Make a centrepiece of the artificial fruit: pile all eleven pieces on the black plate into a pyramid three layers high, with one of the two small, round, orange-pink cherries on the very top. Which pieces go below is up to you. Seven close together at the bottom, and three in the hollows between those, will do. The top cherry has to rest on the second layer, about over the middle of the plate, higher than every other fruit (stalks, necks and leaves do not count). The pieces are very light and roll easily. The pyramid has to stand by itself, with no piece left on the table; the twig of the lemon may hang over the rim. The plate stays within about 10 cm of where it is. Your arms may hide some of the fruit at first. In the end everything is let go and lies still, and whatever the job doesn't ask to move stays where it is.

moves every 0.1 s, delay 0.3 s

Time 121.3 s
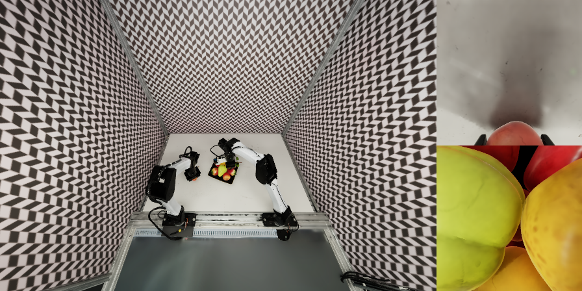C551 R520705367501600499490501599063 L454718347499600499585501552040

R516453490501505501500 L516443499502498501500
R528455483502506501500 L527446502503497501500
R537458481504507502500 L534453504504496501500
R544470478503508502500 L535465502503495501500
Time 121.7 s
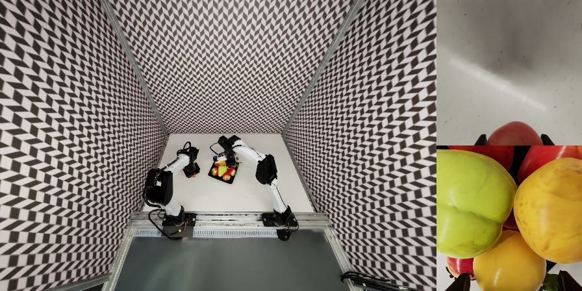C551 R520699367501600500490500599063 L455706349500600502585499552040

R533484489503507502500 L524478498500494501500
R530493493503508502500 L524481502500493502500
R530496492503507501500 L527482504500493502500
R536494487503507502500 L536477508502494502500
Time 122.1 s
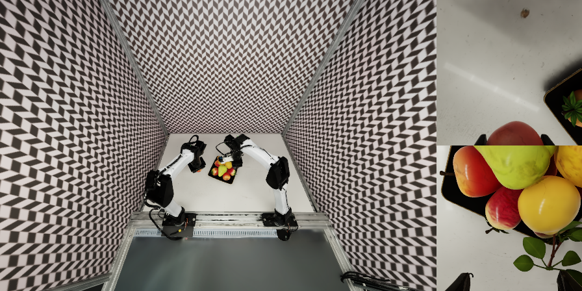C551 R530688358501600501492499600063 L467692352500600508586496551040

R528489492504506502500 L528480505502495501500
R529487493505506503500 L527483504502494501500
R531490490505506503500 L528485504502494502500
R538494484504506502500 L536483508503494502500
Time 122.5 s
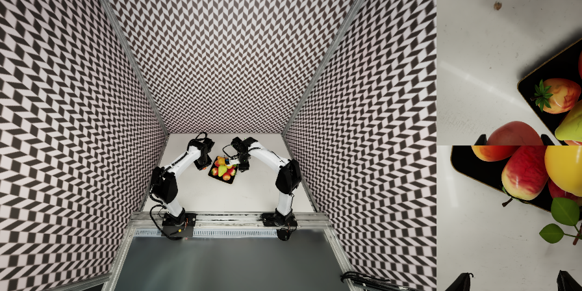C551 R541688353502600500498500600063 L477687354499600510585496553040

R530493489504505502500 L530486506503496501500
R528492491504505502500 L528488505503495501500
R530494490504504502500 L528489505502494502500
R536497485503505502500 L535489509503494502500
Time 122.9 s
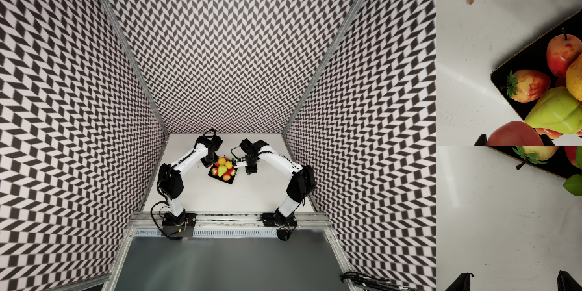C551 R551686347500600503503497600063 L488683357499599513584494554040

R530495488503504502500 L531491506503495501500
R524494491503503502500 L523493503502495501500
R520496492502502502500 L517492502502495502500
R520499491 L517492503502496502500
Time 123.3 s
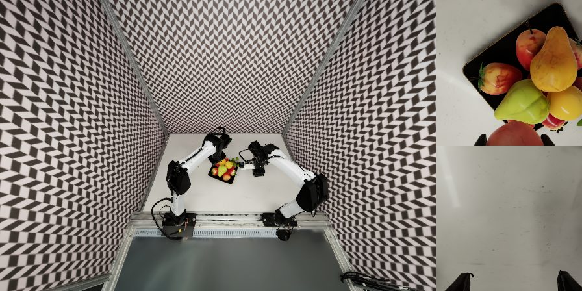C551 R561686342500600505508495600063 L499681361498599516583492556040

R518498492501503501500 L517494502502497502500
R513497494502502502500 L513496500501497502500
R511497495 L510496499500497502500
R510498496 L508495499500497501500
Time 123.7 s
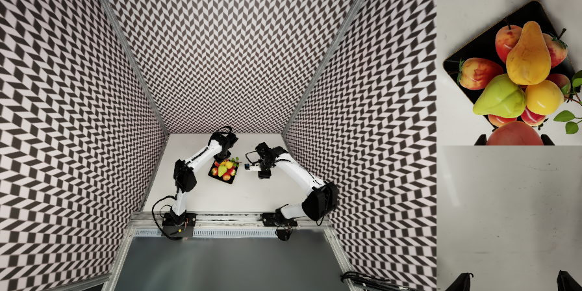C551 R568685339499600507511493599063 L506679363498598519582491557040

R509497497 L508495499
R508498496500502502500 L508496498501498501500
R508498495 L509496499
R506498496 L507497498
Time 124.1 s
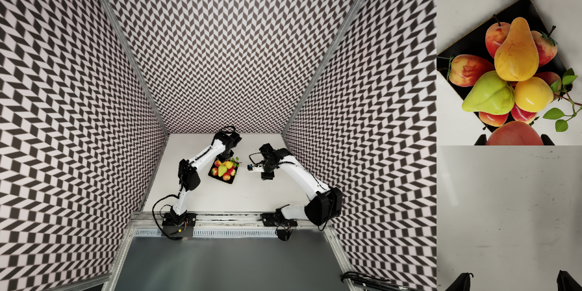C551 R571684337499600509512492599063 L509678364497598520581491558040

R503498497 L504498498
R501498498 L501498497
R500499498 L500498497
R500499498 L501498497
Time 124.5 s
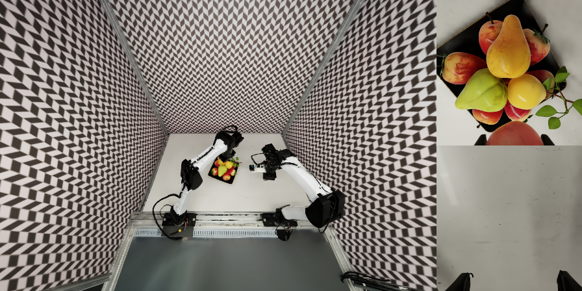C551 R574684337499600509512491599063 L512678364497598521581490558040

R500499497 L501498497
R500499497 L501499498
R500499498 L501500498
hold
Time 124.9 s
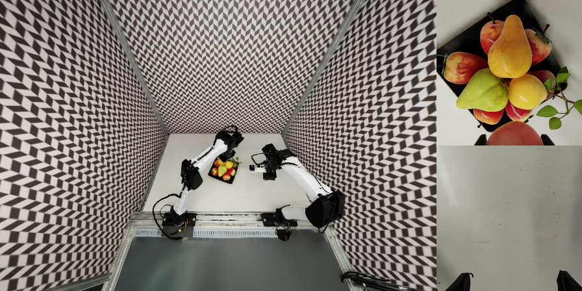C551 R574684337499600509512491599063 L512678364497598521580490559040

hold
hold
hold
hold
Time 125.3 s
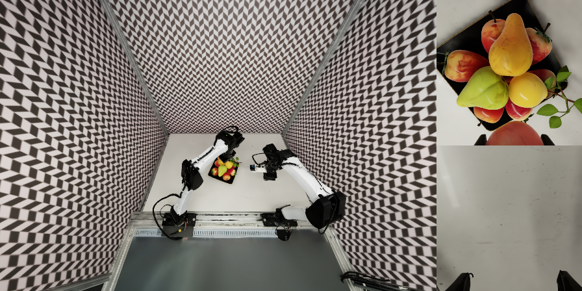C551 R574684336498600509513491599063 L512677363496598521580491559040

L501511504495503499500
L501523508490506497500
L502534512485509496500
L501539513482511494500
L502533510485509495500
L503526502488507497500
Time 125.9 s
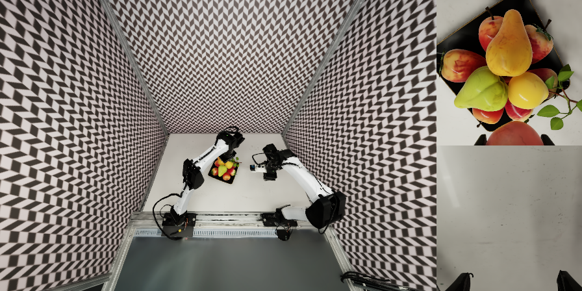C551 R574684336497600509513492599063 L512681364496599516581494558040

L504516497493505498500
L504511495495504497500
L502508496497503497500
L502509496497503498500
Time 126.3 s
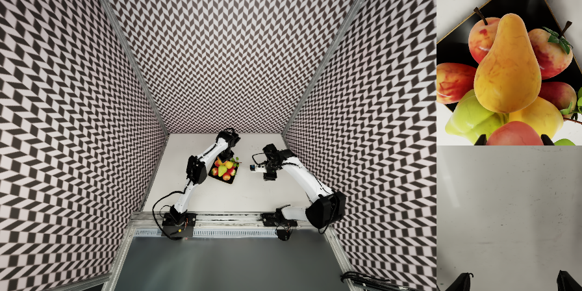C551 R574684336497600509513492599063 L511692369497600504584501555040

L502505498499502497500
L502502499500502497500
L501502499500502497500
hold
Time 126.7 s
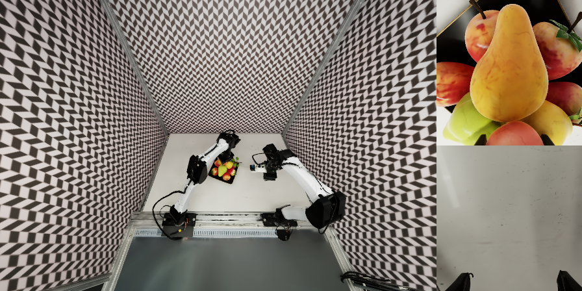C551 R574684336497600509513492599063 L512696367497600500585503553040

L500500501500502498514
L500500501500501498507
hold
hold
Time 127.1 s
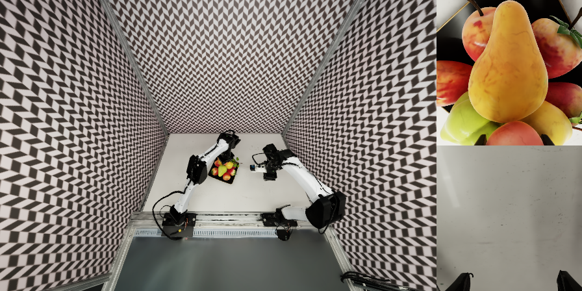C551 R574684336497600509513492599063 L512696367497600500585502553042

L501497499
L502496499
L502495499
L502484499
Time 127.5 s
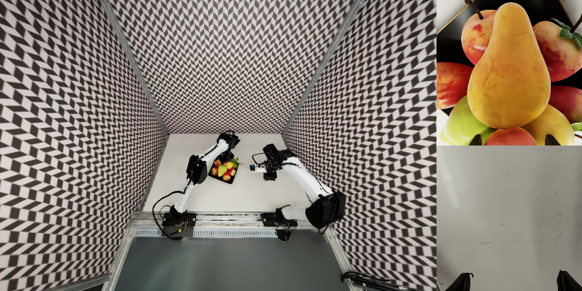C551 R574684336497600509513492599062 L512697368497600500585503553047

L502473499501500497500
L500458498506505494500
L495451494510509493500
L486449484512515494500
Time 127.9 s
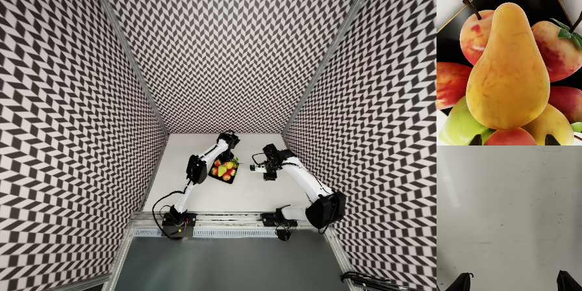C551 R574684336497600509513492599062 L512696368499600500585501552047

L483447481514519493500
L481453479516522493500
L482461479516524494500
L485473483517522495500
